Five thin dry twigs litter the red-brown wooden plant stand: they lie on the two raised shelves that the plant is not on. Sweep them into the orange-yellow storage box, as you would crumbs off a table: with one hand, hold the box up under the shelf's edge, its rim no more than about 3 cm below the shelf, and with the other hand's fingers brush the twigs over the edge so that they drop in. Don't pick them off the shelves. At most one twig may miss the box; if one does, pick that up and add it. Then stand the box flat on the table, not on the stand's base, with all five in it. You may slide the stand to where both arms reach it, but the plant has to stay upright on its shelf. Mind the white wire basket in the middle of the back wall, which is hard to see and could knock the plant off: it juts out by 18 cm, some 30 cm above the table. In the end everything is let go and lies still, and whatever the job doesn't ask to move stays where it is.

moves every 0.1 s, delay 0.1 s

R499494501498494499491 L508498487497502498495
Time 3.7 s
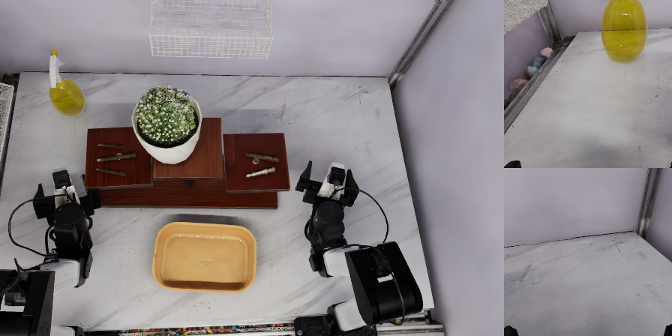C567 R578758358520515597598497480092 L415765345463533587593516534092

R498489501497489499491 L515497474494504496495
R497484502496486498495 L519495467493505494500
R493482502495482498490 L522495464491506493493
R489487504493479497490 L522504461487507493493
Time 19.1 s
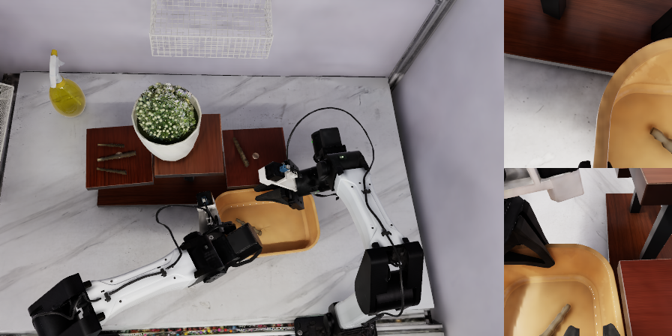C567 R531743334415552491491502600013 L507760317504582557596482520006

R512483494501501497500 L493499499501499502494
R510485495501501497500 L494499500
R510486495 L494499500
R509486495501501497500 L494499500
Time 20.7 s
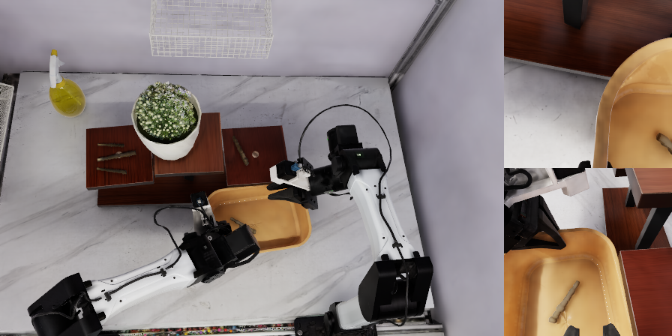C567 R536736332417556494493501600013 L503760318498581559596486522006

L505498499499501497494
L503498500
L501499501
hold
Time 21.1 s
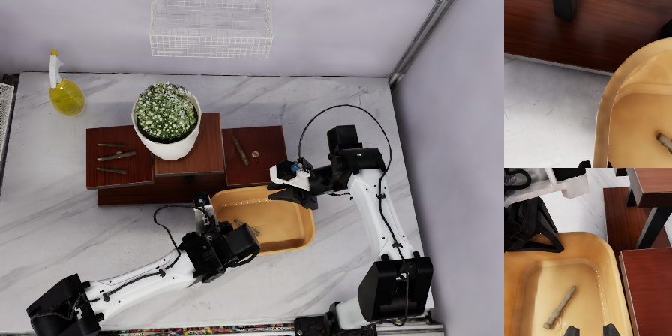C567 R536736332417556494493501600013 L505760317501581558596484521006

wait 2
R493501514500501501500 L497501500
R487502528 L494502500500499501494
R482503539500500503500 L492504499500498502494
R478507544499500503496 L490504501
R476508543498500504500 L488504503
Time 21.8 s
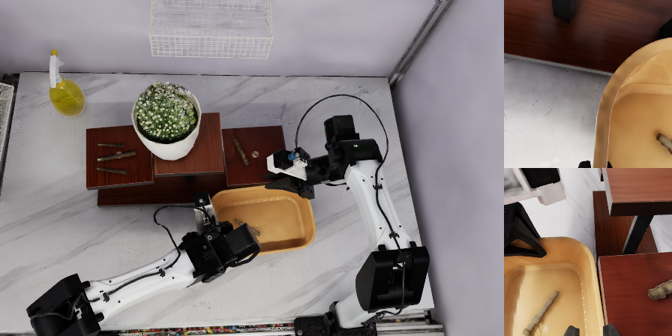C567 R533736342417555495494499600012 L505760317501581558596484521006

R475505541498500504500 L487505504
R475503542499500505500 L485505506
R474503542498500506500 L485505507
R474504540497500506500 L487506507
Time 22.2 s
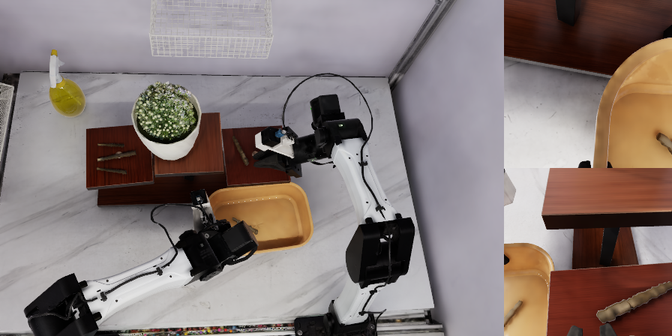C567 R527737355416554496494498600009 L503760319500581558596484522006

R473504540497499506500 L490506505
R473504540497499506500 L492506503
R473504538497499506500 L494506501
R473511535495499506491 L494506500
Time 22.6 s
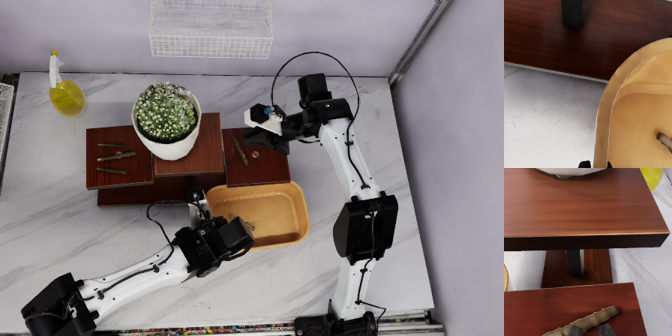C567 R521737369415552498494495600009 L502759320500581558596484522006

R472517533494498506491 L494506500
R476518524493497506500 L494506500
R481526510493496505500 L495506500
R486531497493495504500 L496505500
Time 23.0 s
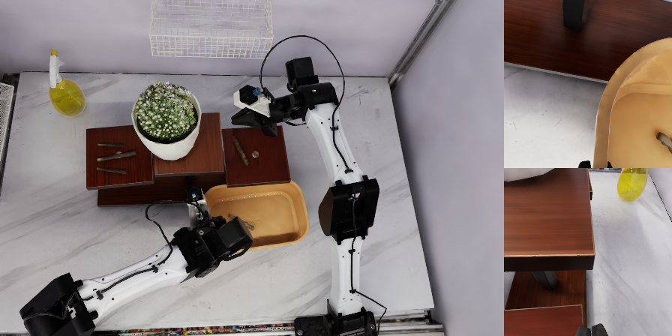C567 R515741379413550497494496600000 L501760320500581559596484522006

R488524487494494503500 L497504499
R489520483496492503500 L498503499
R490515476497491503500 L498502499
R492511470497489503500 L499502500
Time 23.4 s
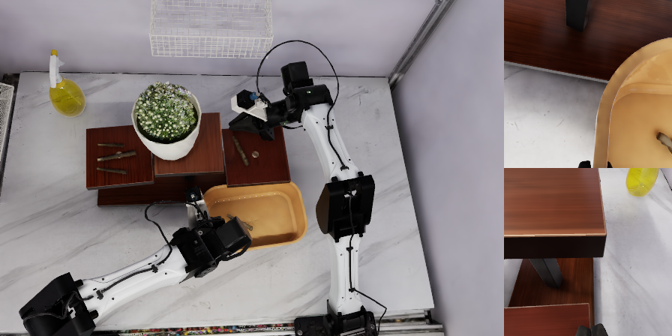C567 R514746376413549492490498599000 L500761320500581558596484523006

R493508464497489503500 L499502500
R495509460496489501500
R496509456495490499500
R496509455495491498500
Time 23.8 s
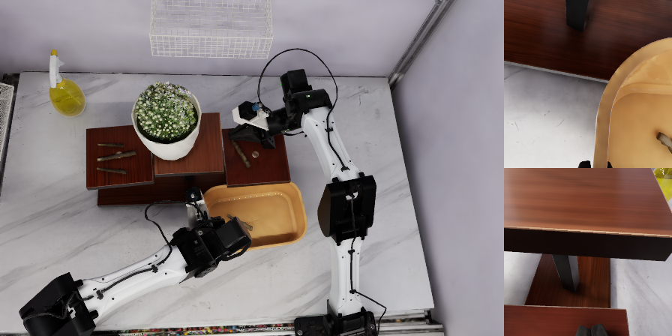C567 R515746368412546485481497598000 L500761320499581558596484523006

R497509454496492498500
R498509454496494498500
R498509455497494498500
R499509458498495498500
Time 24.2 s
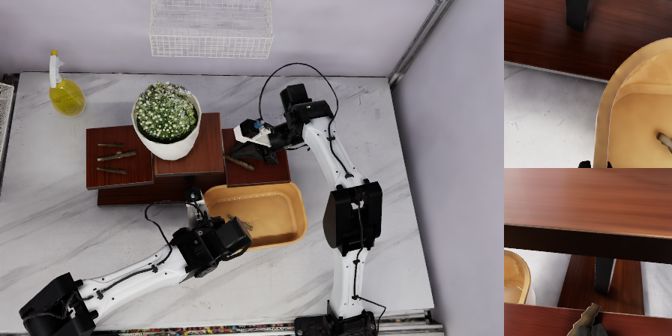C567 R516746355413545479476500597000 L500761320499581558596484523006

R498508460500495498500
R499508460500495498500
R499508461500495498500
R499507462500495498500
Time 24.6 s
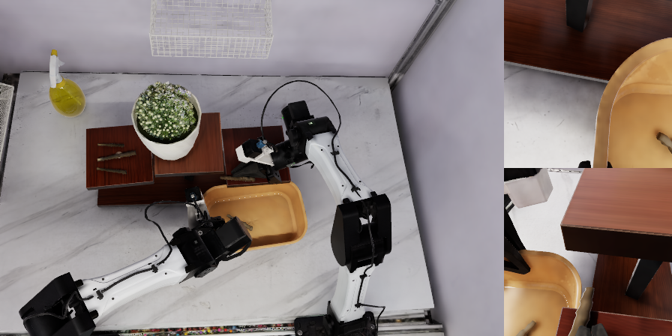C567 R517746344414545475473500596000 L500761320499581558596484523006

R506495471501500496514
R511486479501503494505
R510484489502504494500
R514485493500505495507
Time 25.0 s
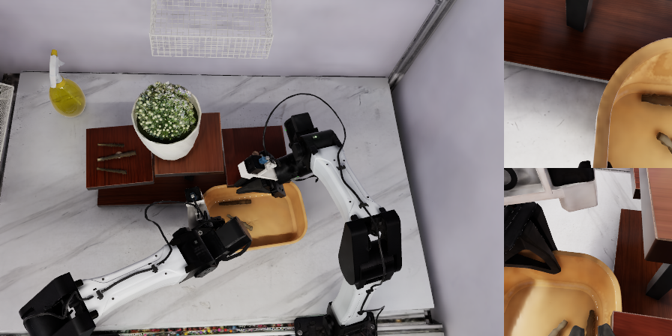C567 R519742337416549478473497596001 L500761320499581558596484523006

R517492495497506495513
R519496496496506495507
R516495495496505495500
R513495493497504496500
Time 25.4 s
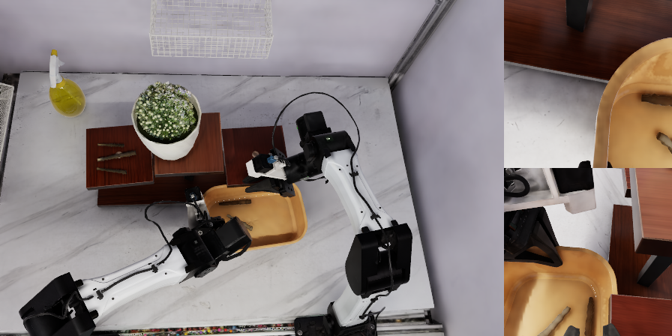C567 R525739337417552483478497598013 L500761320499581558596484523006

R510495494497503497500
R509495495498502497500
R509496495498502498500
R508495496498502498500
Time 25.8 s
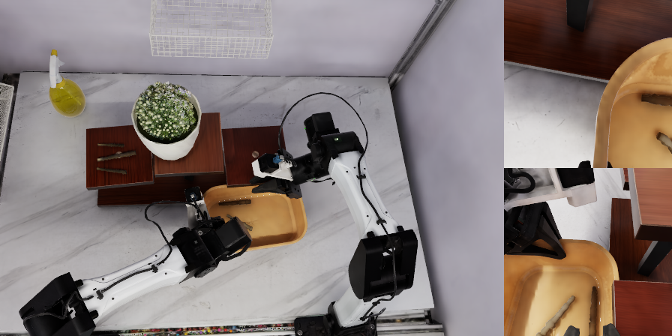C567 R528738336418554484481500598013 L500761320499581558596485523006

R508493496
R505493497
R502494497
R500496497
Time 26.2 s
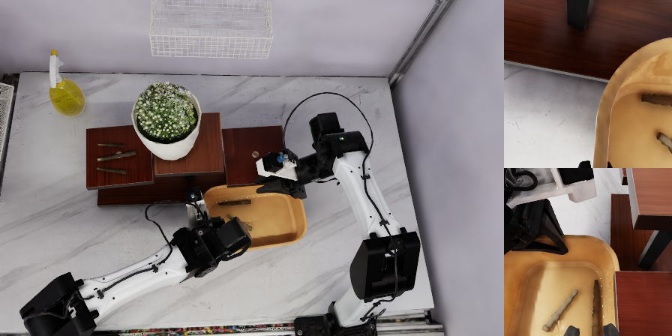C567 R530737336418555485482501598013 L500761320499581558596485523006

R500497497
R500497497
R500497497
R500497498
R500498499
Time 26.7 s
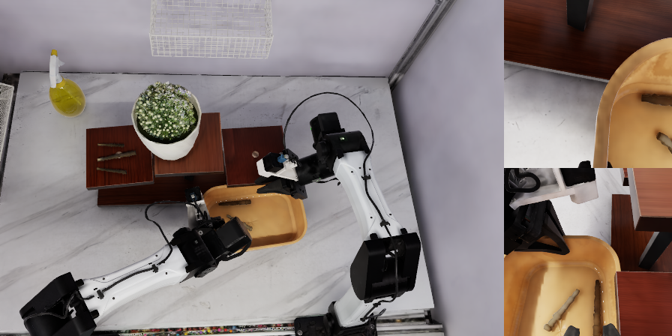C567 R530737336418555485482501598013 L500761320499581558596485523006

hold
hold
hold
R490502489502501497507 L487500492
R482504478504502494507 L474500485500501500494
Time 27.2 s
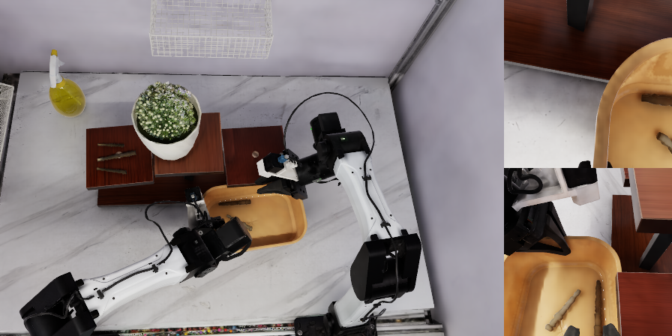C567 R530736335418556485483501598016 L500762320499581558596485523006

R475506469504503493500 L463499479500502499494
R471507470505504492508 L461489485502503497494
R472510477504506492508 L464483492503503494494
R473514481504507491500 L466486497503503494494
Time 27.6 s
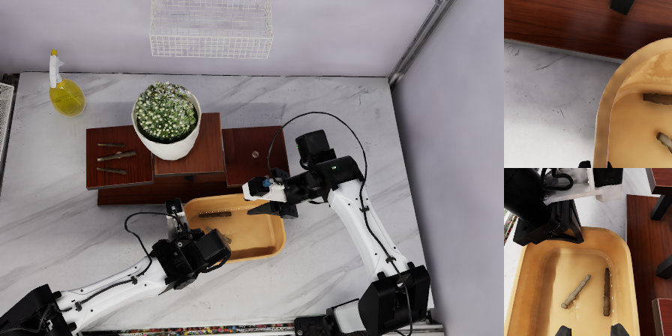C567 R522736321423562487481496598027 L485763313495582557597490523006

R473514481504508491507 L465491498502504495494
R472513481505509492507 L466494499500506495494
R472511481505509492500 L468495499500507495494
R472511482505510492507 L469494500500508495494
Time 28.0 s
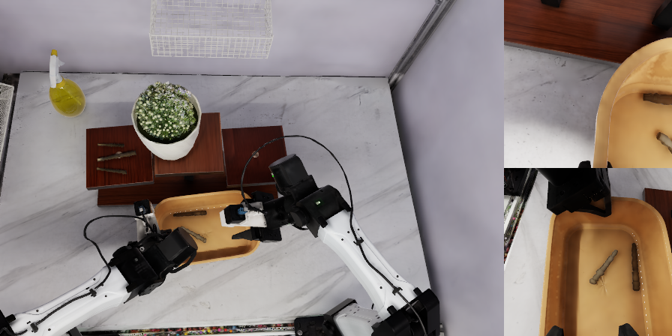C567 R514739309429570491481493598033 L469763313495582558596489524006

R471511483505510493507 L471494500500509495494
R472512483505510493500 L472494500500509495494
R471514486506510493506 L472495500501509495494
R469516489506510494506 L473496500501510494494
